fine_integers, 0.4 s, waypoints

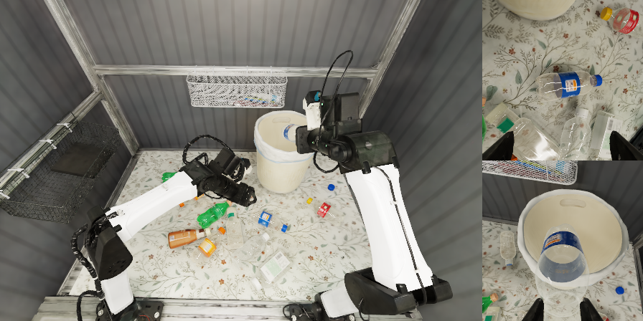R 389 -232 431, 82 10 -56, 15 -99 5, 24. L 324 -60 199, 22 -53 -82, -54 -77 35, 75. Camera -62 -59 809, 68 2 -74, 2 -100 -1
38858,-23220,43053,-27362,-2519,-14665,2425,32426,-5986,19893,25268,-6704,4977,7487

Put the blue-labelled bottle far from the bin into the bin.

41960,-25365,42841,-27517,-1794,-13909,0,32249,-7795,16053,22901,-15818,5311,7430
